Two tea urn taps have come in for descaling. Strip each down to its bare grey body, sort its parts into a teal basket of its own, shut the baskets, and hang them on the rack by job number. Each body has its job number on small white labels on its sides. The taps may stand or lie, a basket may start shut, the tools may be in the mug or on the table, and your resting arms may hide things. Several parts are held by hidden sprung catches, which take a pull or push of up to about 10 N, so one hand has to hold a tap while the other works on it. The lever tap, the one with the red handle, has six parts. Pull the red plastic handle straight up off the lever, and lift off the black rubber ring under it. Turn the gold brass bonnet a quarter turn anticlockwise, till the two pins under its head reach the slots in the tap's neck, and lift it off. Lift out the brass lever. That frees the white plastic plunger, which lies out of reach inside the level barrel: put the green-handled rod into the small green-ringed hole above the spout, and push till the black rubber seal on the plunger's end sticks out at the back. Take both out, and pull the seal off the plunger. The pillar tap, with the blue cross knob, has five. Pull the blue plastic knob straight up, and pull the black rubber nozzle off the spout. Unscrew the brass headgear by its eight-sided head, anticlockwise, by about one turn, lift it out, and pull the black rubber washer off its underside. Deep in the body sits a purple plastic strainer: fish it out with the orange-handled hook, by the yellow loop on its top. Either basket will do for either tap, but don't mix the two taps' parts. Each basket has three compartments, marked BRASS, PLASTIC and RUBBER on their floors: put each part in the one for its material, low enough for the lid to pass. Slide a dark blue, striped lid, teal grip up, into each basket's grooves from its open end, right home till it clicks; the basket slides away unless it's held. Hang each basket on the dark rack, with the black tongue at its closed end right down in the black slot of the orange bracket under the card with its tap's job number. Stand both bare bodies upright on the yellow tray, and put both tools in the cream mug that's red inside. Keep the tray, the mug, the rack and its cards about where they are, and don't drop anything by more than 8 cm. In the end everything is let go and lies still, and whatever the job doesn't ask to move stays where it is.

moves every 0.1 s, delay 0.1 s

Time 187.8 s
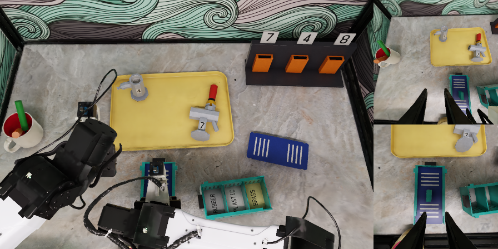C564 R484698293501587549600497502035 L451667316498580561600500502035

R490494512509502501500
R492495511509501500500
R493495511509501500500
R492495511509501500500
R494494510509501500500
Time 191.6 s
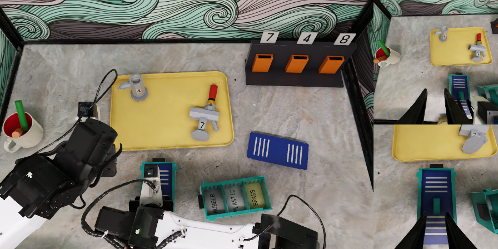C564 R480706297500582557600500501035 L451668316498580560600501502035

R502510511
R502510511
R501510511
R500510510
R501507509
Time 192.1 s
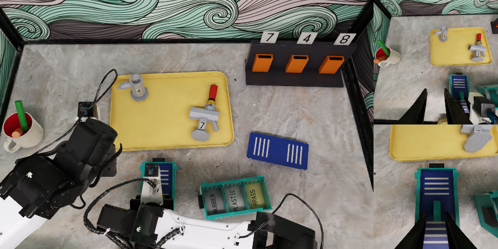C564 R480709299500582557600500500035 L451668316498580560600501502035

R501505508
R501502507
R501501507
R502501506
R502501506
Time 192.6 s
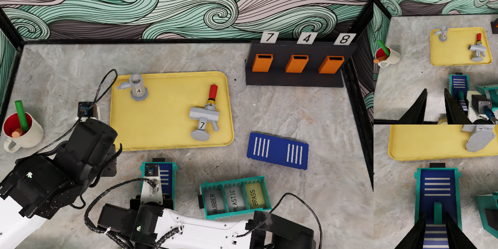C564 R479711299500582557600500501035 L451668316498580560600501502035

R502501506
R501500504
R500499502
hold
hold
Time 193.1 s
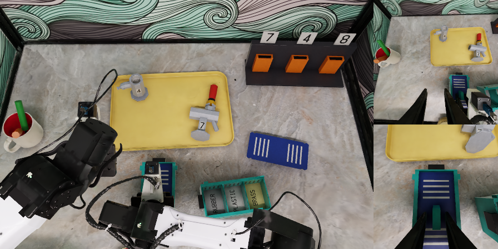C564 R480711300501582557600499500035 L451668316498580560600501502035

R500499501501500501465
R499499501501500501465
R500499500500500500487
R500500500500500500490
R500500500500500500489
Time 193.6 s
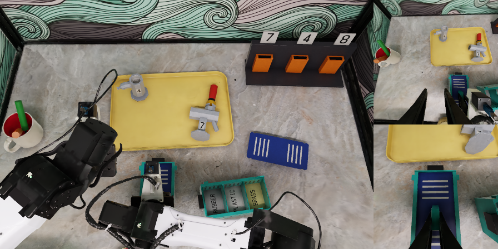C564 R480711301501582558600499500012 L451668316498580560600501502035

R500500499500500500489
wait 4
R500485500
R500471500
R510459496
R520450492
R534446488
R544442485501500504490
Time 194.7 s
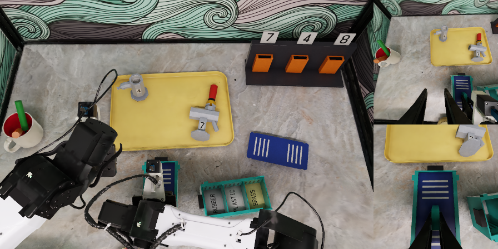C564 R484706300504582557600495500012 L451668316498580560600501502035

R548449489500500504490
R547459494500500503490
R539470497
R540475501
R540476503
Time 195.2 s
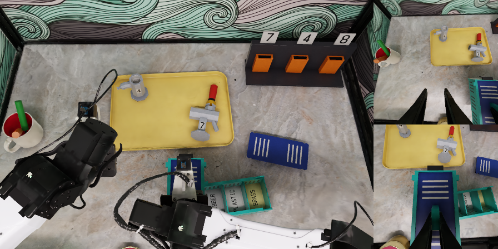C564 R501692297503582557600496500012 L451668316498580560600501502035

R537476504500500503490
R537475506500499504490
R537477508500499504490
R535480507500498503490
R535481510500498503490
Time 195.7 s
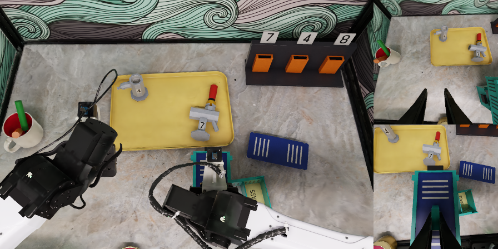C564 R517687300505582557600496498012 L451668316498580560600501502035

R534483512500497503490
R532486512500497503490
R531486514501496504490
R529485515501495504490
R524485516502495505490
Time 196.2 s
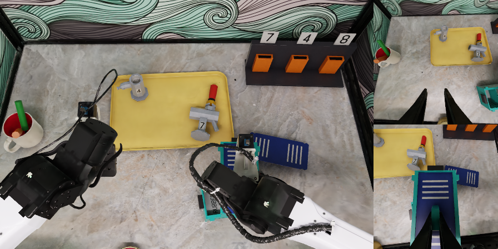C564 R533684306507584555600494496012 L451668316498580560600501502035

R523485519503495506490
R522486521503494506490
R519487521503494506490
R518486524504494506490
R517486527505493507490
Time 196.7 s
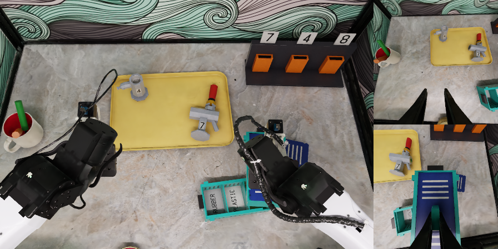C564 R549684313510585551600492494012 L451668316498580560600501502035

R515486527506493507490
R515485530507493507490
R514485532508492507490
R513485533508492507490
R512486537508492507490
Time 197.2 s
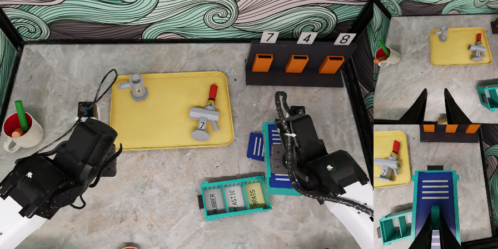C564 R562684320509587548600493493012 L451668316498580560600501502035

R512486541509492506490
R509482542511492507490
R510478548513493506490
R510474552514492506490
R509474552515493506490
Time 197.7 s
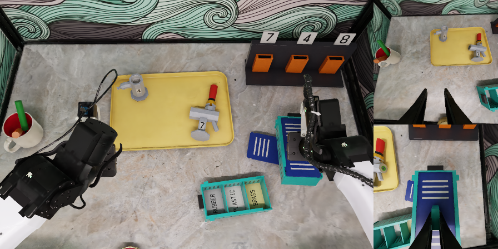C564 R573689329508590543600494494012 L451668316498580560600501502035

R510476553515493506490
R511477554515494505490
R510476552515494505490
R509477556515494504490
R509477557515494504490
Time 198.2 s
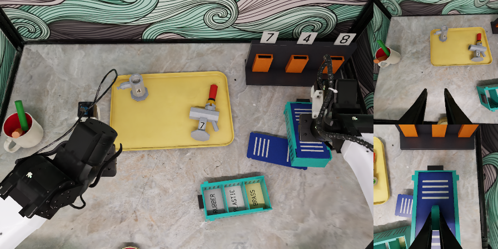C564 R582692341507590543600495495012 L451668316498580560600501502035

R507477556515494504490
R507479558515495504490
R505480556515495504490
R503479556515495504490
R499476545515496504490
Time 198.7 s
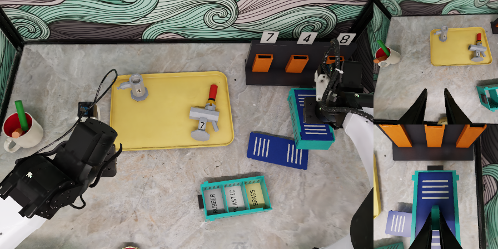C564 R587697356506590543600496496012 L451668316498580560600501502035

R498474541515496504490
R497473538515496504490
R497474540515496504490
R497475538514496504490
R497474535514496504490
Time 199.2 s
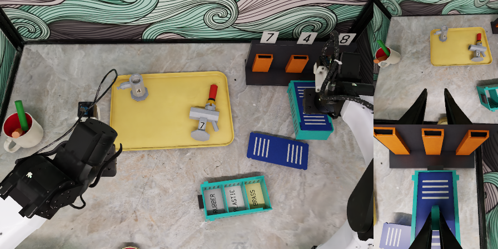C564 R589699363505590544600496497012 L451668316498580560600501502035

R496472533514497504490
R496472531514497504490
R496472532514497504490
R496472532514497504490
R496472530514497504490
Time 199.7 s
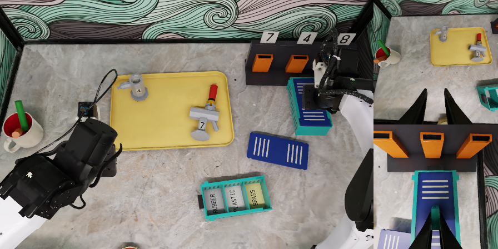C564 R590701367505590544600496497012 L451668316498580560600501502035

R496470527514497504490
R495469525514497504490
R495469524514497504490
R494469524514497504490
R494470523514497504490
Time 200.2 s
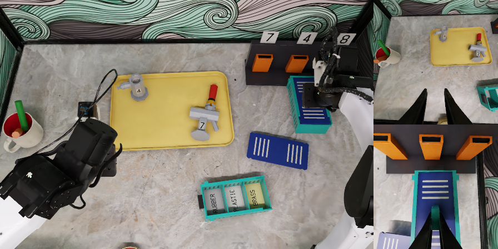C564 R590701369505589545600496497012 L451668316498580560600501502035

R495472521513497503490
R496478516510498502490
R498484509507498501490
R499489504504499501490
R500491500
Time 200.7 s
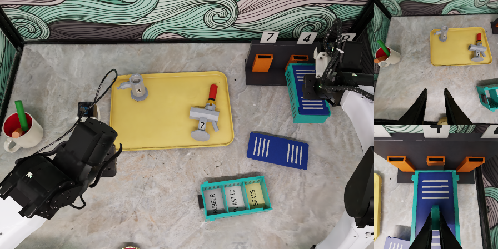C564 R589696374500585553600500499012 L451668316498580560600501502035

R500493499
R500493499
R500494499
R500496499
hold
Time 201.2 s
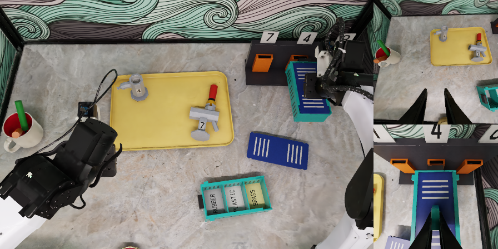C564 R589694375500584555600500499012 L451668316498580560600501502035

hold
R500502499
R500502499
R500502499
R500502499
R500502499
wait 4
R500504505
R500507509
R501508513
R500511511
R500517510497501500490
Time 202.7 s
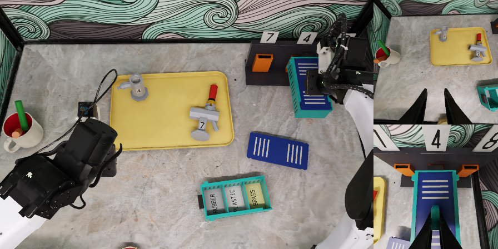C564 R589691377500582557600500499012 L451668316498580560600501502035

R500521509496501500490
R500520511497501500490
R501519512497502500490
R501518512497502500490
R501516510
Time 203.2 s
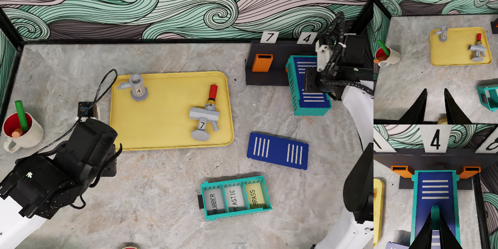C564 R589694379500583557600500499012 L451668316498580560600501502035

R501515506498502500490
R501515503497502500490
R501515503497502500490
R501515503497502500490
R501515503497502500490
R501513503498502500490
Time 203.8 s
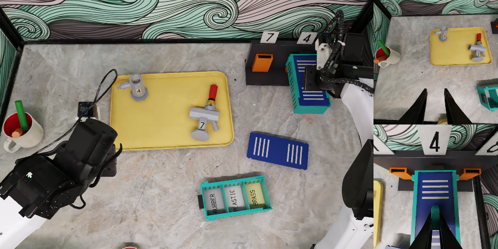C564 R590695381500583556600500499012 L451668316498580560600501502035

R500508502
R499501502
R499498502
R498498502
R498498501
